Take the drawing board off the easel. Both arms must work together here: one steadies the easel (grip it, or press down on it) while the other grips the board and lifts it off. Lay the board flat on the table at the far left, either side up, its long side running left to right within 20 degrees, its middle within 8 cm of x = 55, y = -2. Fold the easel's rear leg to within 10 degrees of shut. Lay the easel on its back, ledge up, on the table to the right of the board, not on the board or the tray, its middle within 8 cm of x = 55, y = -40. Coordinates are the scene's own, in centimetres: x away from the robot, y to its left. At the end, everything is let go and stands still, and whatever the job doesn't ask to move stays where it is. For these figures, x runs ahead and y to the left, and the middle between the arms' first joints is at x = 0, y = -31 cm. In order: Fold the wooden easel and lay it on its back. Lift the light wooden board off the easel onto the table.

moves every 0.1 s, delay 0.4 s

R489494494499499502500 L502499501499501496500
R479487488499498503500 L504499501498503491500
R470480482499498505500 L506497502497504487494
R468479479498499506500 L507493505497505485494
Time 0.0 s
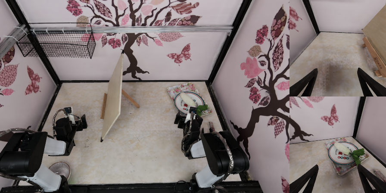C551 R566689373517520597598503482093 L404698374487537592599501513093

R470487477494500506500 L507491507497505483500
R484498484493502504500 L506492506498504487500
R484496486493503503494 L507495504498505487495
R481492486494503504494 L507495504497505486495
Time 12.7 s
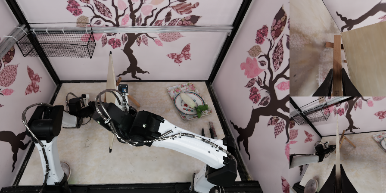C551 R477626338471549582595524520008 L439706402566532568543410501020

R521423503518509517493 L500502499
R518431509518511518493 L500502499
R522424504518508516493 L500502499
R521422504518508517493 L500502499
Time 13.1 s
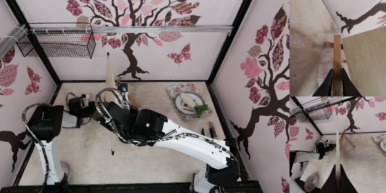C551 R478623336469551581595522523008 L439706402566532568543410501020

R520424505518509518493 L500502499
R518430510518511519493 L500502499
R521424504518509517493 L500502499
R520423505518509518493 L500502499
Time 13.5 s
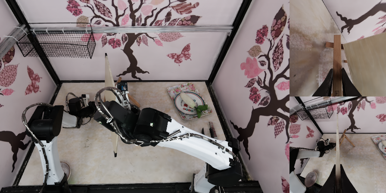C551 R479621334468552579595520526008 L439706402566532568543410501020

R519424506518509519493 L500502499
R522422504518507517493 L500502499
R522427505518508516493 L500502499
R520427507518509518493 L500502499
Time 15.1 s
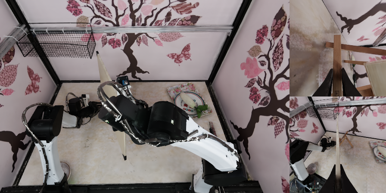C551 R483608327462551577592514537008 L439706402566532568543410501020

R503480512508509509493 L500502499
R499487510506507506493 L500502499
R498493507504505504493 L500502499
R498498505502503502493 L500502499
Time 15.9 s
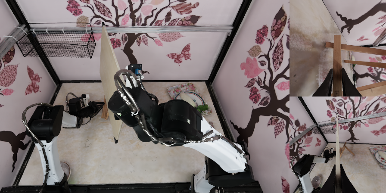C551 R487595330463534587592525529008 L439706402566532568543410501020

L500502499
L500502499
R509494495501495496493 L499489500500500505490
R519487491503491493493 L498477501499500510490
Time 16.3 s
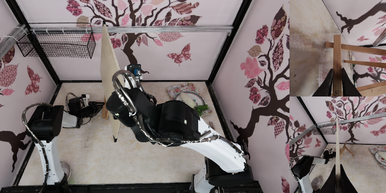C551 R487595331464534587593524529008 L439706402566532568543410501020

R525483488504489491493 L497463502499500516490
R529481487505487490493 L495450505501500519490
R527482488505488490493 L493442510504499521490
R525485489505487488493 L495431515509500525490
R523488490506486486493 L496424518512500527490
R517494492505487487493 L496431518513499524490
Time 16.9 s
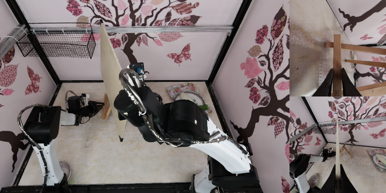C551 R492591329460533586592517536008 L438704399564544563550414510020

R518494491507487486493 L497432518514499525490
R518492490509487485493 L498431520514498527490
R517494492509489484493 L500429521515498531490
R516496494509491483493 L500430521515498534490
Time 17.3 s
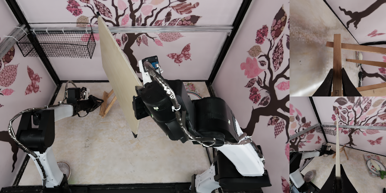C551 R501586327455531584589506545008 L439694399556559558567426510020

R516499499509494483493 L498432520515497535490
R517502503509497483493 L494434520515496535490
R518504507509499484493 L496440521514495535490
R518506510509500484493 L500447521513494535490
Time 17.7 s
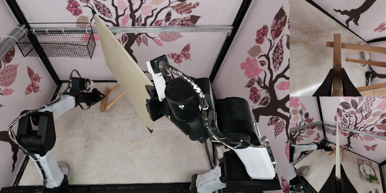C551 R508583325453529583585490552008 L444684401546570555581442505020

R512505511508500487493 L508462520513493529490
R506503510507499490493 L511476518513492524490
R501501509506497492493 L514486517512491520490
R495499506504496496493 L503485518512490515490
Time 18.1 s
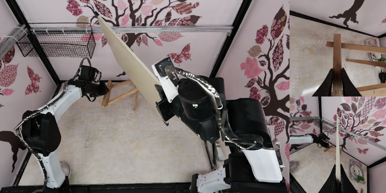C551 R515584327458529586582471550008 L451672403529578555594467498020

R494499505504494496493 L511475523516491506490
R493501505504493496493 L526455530523493498490
R492500504503493498493 L528441534527494493490
R490497501502494500493 L526438534526495490490
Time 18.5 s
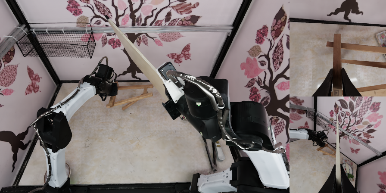C551 R521586330465529589579459545008 L459683400508587548600493497020

R487494499501493502493 L519436534526494488490
R487494499500494503493 L514435535526494487490
R488495499500494503493 L512435536526493487490
R489495499500495503493 L512435536525494487490
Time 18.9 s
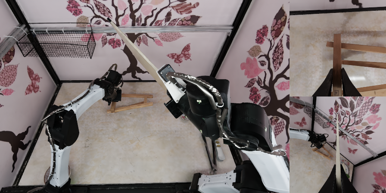C551 R522588332466529589576453544008 L462688398499588547600503496020

R490495499500496503493 L512437534524495488490
R494498503502497500493 L524453530522497490490
R497500504 L524467522517498492490
R501504506502497497493 L531488517513499495490
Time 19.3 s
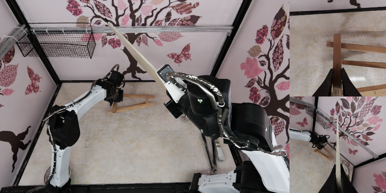C551 R521588332463529588575454547008 L462685400499587550600502499020

R503507507503496495493 L539504513510501496490
R505508507503495494493 L545517514509501497490
R503505503503495495493 L537519515507501497490
R500504503503494496493 L532527516506500498490
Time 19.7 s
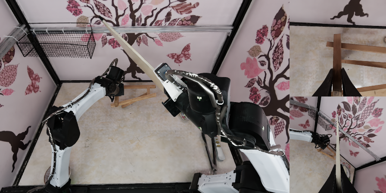C551 R519587333461528588574453548008 L465677405501580559600497503020

R499505504504493496493 L529529516506499498490
R499507506504492495493 L532531517507499498490
R499508507505491494493 L530537516507499498490
R497506507505489494493 L529538514507500498490
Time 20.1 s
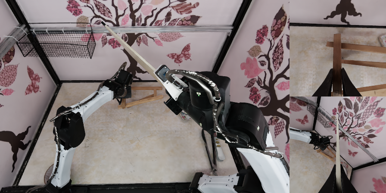C551 R521590336461529587570447549008 L476683403502580560600497501020

R495503505505489495493 L526532513507501497490
R494501503505488496493 L519529512507500497490
R493500502505488497493 L514529511506500498490
R494500502505489498493 L511529510505500499490
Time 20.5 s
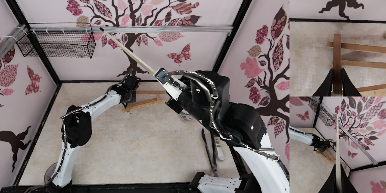C551 R522595340459531586563442551008 L482694405500579561600499502020

R494499500505491498493 L511528509504500499490
R494497498505492499493 L510524507504501499490
R495496498505492500493 L509522506504501499490
R497496500505493500493 L509520506504501499490
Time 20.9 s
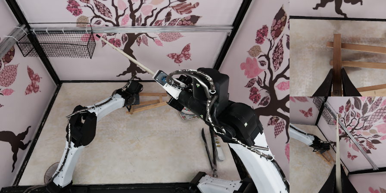C551 R522598343455533583555437555008 L485700406500578563600498502020

R498496501505493499493 L509521506504501499490
R497497501504493499493 L509522506504501499490
R496497501504492499493 L509524505503501499490
R494498500504493500493 L509521505503501499490
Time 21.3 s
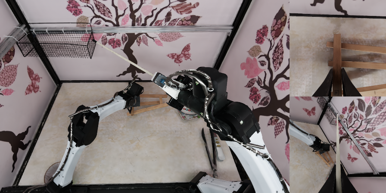C551 R522599345452533581550435557008 L485703406500578563600498503020

R493498498503494500493 L508518504503501499490
R493498497502495501493 L507515504503501499490
R495496497502496502493 L507513504503501499490
R496495497502497502493 L507513504503501499490
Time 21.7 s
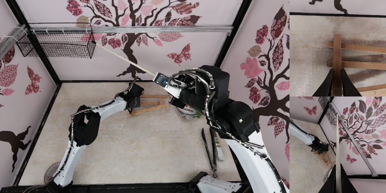C551 R523600346451533580547432557008 L486706407500577563600498502020

R496495497502497502493 L507513504503501499490
R497496498502498502493 L507512504503501499490
R499496498 L506508504
R500497498 L504508502
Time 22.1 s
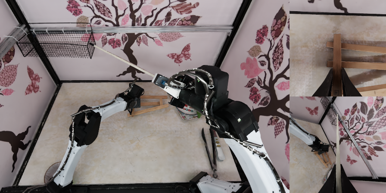C551 R522600346449533579545432557008 L486707407500577563600498502020

R501497498 L502508500
R501498498 L502508499
L501508498
L500508497
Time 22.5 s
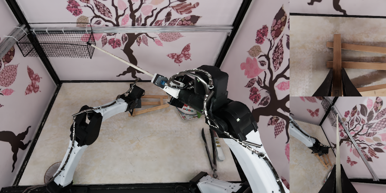C551 R521600346447532579545431558008 L487707408500575566600497502020

L500508496497501500490
R500502501 L499508496497500501490
R500502501 L499507496497500501490
L499507496497500501490
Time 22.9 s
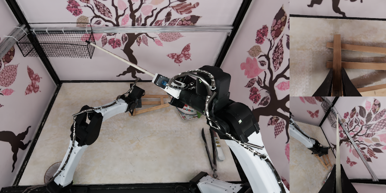C551 R521599345447530579545431557008 L488707409501574568600497502020

R501501501 L499507496497500501490
R501501501 L499507496
L499506496
L499506496
L499506496
L499506496
L499506496
L499506496
L498506496
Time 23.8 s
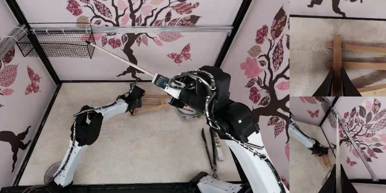C551 R521599345447530579545431557008 L488708409501574568600497502020

L499506496
L499506496
L498505496
L499505497
L499505497
L499505497
L499505497
L499505497
R500506506501497497493 L499505497498500500525
R500511512502494495493 L499505497498500500525
R499516517503491493493 L498493488499500501521
R495519518503488492493 L498462487505500500500
R491516515504487493493 L496437486509500498500
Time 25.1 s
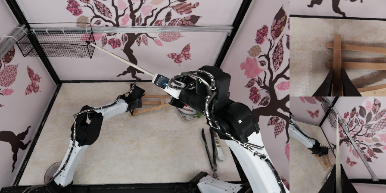C551 R521599346447531579545431557008 L488708409501574567600496502023

R490511512505487495493 L491427483510500497500
R491508509506487496493 L490420484511499495500
R492502505506490499493 L496426496513499494500
R492499503505492500493 L499436506514499494500
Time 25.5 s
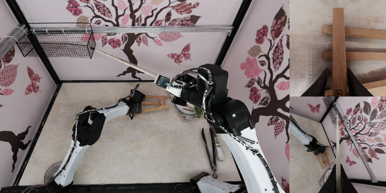C551 R524606352447536577536428559008 L486716400500582557600499501044

R492502504504492500493 L490442504513499492500
R493507508504492499493 L479444497512500491500
R493513512504491498493 L473434493514500488500
R493511510503493498493 L482431506516499488500
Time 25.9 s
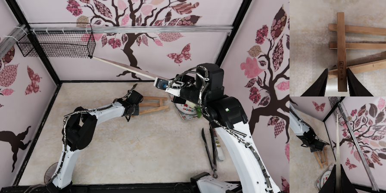C551 R523609355443536574529425559008 L484707393502582557600497501044

R493506505502494499493 L490435517518499490500
R491506505503493500493 L490442513518500489500
R490510508504492500493 L480449499516500489500
R488517512504491500493 L470445491516500488500
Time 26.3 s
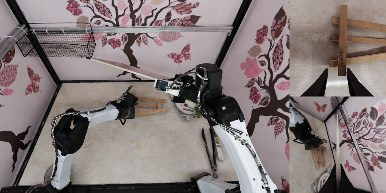C551 R523612358441536572525423559008 L476704384506584553600493501044

R490514510502492500493 L479438504518500488500
R485516511502492501493 L483440506520500488500
R481516512503492502493 L481448501520501488500
R476520514504491503493 L472456491519501489500
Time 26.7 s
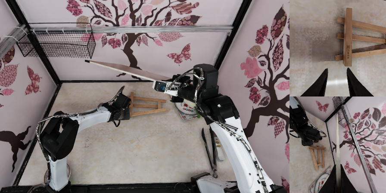C551 R522616361438535570521422558008 L470703378510584553599487502044

R480515511503492503493 L479454500519500491500
R474517509503491504493 L480450506521499491500
R469518507504490505493 L477451507521498491500
R463521508504488506493 L466456500520496491500
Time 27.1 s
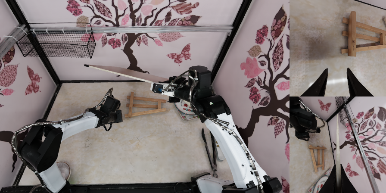C551 R519623366437536569519421559008 L462700371517582554597478503044

R469516506503490505493 L473456506520497493500
R470516507502490506493 L473455509521496494500
R469516507503491507493 L470457511521494495500
R464519508504490509493 L460459507520492496500
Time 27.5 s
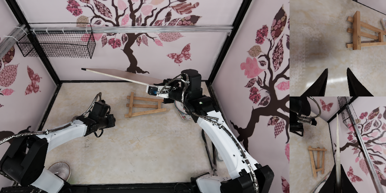C551 R513631370433534565517421559008 L453698365521579557595471505044

R470514504502491508493 L469458510520494497500
R469516504502490508493 L468458513520493499500
R469514506503490508493 L465459515519492500500
R464517508504490509493 L455461514519488500500
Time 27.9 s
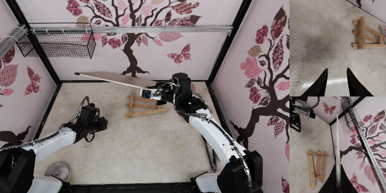C551 R505640375428532562516421559008 L442697361521577561593466511044

R470513504503491507493 L465461514519491501500
R470516502503490506493 L465461512518491503500
R469516502504490506493 L461460512518489504500
R464519505506489507493 L451460511518486504500
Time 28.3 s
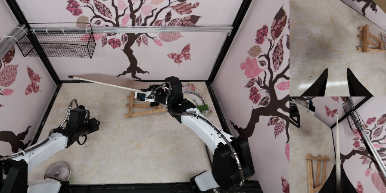C551 R498648379423528558516421559008 L432696360516574565591463520044

R470516501504491506493 L461462511517489505500
R471518498505491505493 L461464507516489506500
R470518497507491504493 L458465504515488507500
R466521500510490504493 L449465500515485507500
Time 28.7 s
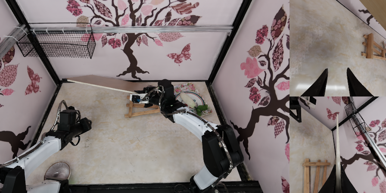C551 R490655383419524554515420558008 L421694360510572569587461529044

R472517498508491503493 L459465503515488507500
R472518494509491501493 L461466500514488508500
R470515492512491501493 L458467496514487509500
R466517491516491501493 L450467492514484509500
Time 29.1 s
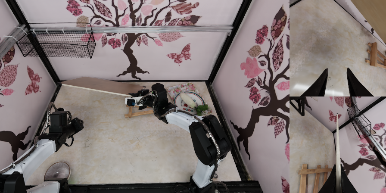C551 R482664385416521550513418556008 L410693358500570571582459539044

R472513492514493501493 L459467496513488509500
R473515492513494500493 L466468498512490510500
R473515494515495500493 L469469497512491510500
R470519495517495500493 L466468495512490511500
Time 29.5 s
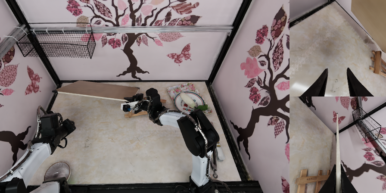C551 R474674384413519546508414551008 L399692355491569572576459549044

R475514495514495500493 L471468497512492511500
R475515495513496500493 L480468502511495511500
R475513496514496501493 L486469505511497510500
R473515497514497501493 L486470506511498510500
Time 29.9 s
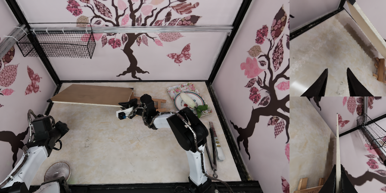C551 R467683382411517543503410543008 L392691351483568571571458557044

R476514495512497501493 L486469506511498510500
R483513496509498501493 L486469506511498511500
R489512498506498501493 L488471507510498510500
R493513500505499501493 L491478506508498508500
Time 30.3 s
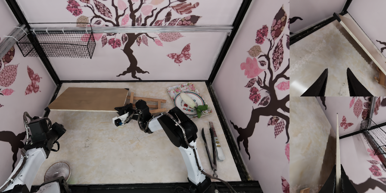C551 R460692381410515541500406535008 L390691351481568571570458558044

R494513500504499501493 L494487505505499505500
R495511499 L496492503503499502500
R495510498 L499495502
R495510498502499500493 L500497501
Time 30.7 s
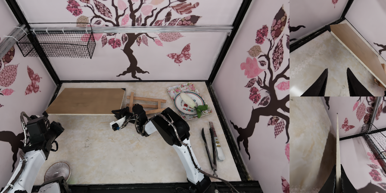C551 R457697381409513541499404528008 L387686351476561575572459556044

R495511497 L500498501
R495513497502499500493 L501498501
R495512497 L501498501
R495510496 L501498501
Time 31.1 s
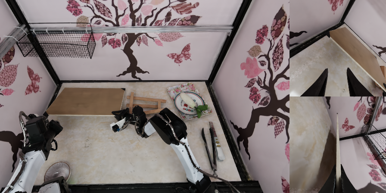C551 R457700381409511541500403525008 L386684352474559576572460556044

R495507496 L501498501
R495506496 L500498501
R495506496 L500498501
R495506496 L501498501
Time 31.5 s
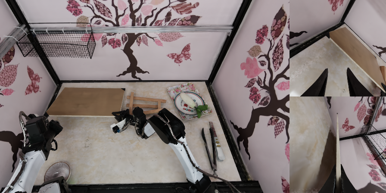C551 R457702381409509541500403523008 L386684352474559576572460556044

R495506496
R497505497
R498504498
R500504499
R500503499
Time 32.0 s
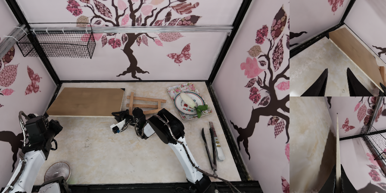C551 R456703381409509541501403523008 L386683352474559577572459556044

R500503499
R500503499
R500503499
R500503499
R500503499
R500503499
R500503499
R500503499
R501504501497502492515
R501505503495503485515
R502506504493505478526
R503499506492506476515
R505495508492507475522
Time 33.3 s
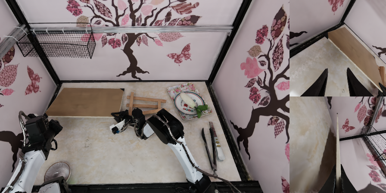C551 R455703380409509541500402522009 L386684352474559576572459556044

R508501507491508473515
R511510504489508471522
R513516501488508469515
R515517500488508469522
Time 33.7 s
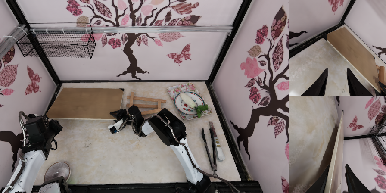C551 R454703382414527542483405527042 L386684352474559576572459556044

R517515499488508469514
R519514498488508469522
R521517497488508468515
R531521487489506474508
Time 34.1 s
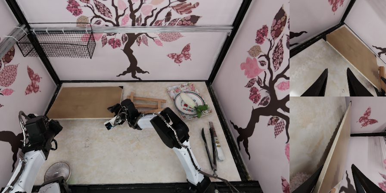C551 R452704384425549544464413535070 L386684352474559576572459556044

R541531477489504479500
R551533464489503483500
R552513459492502488500
R539488469497502494500
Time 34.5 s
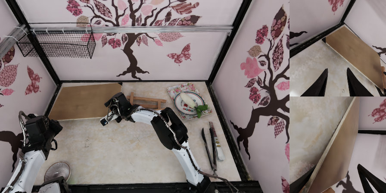C551 R451698387438563547451422539092 L386684352474559576572459556044

R528477469499502497500
R524485464499502497500
R526498453496502495500
R524498449495502494500
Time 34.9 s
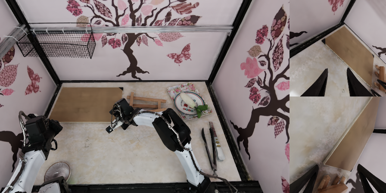C551 R463705376446573543443431545092 L386684352474559576572459556044

R521492454495503495500
R519488459496504496500
R520494467495504495500
R523491464494505493500
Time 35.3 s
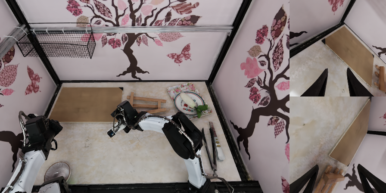C551 R466700365446572543442431543092 L386684352474559576572459556044

R526485460493505492500
R526491466493504492500
R525500477494504492500
R525517488493505490500
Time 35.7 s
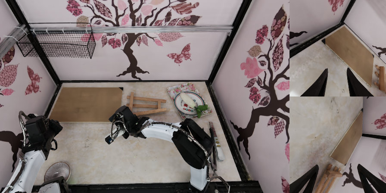C551 R465691356442569544445427541092 L386684352474559576572459556044

R525526491492505489500
R524526491492504489500
R522524491493503490500
R520521492494502491500
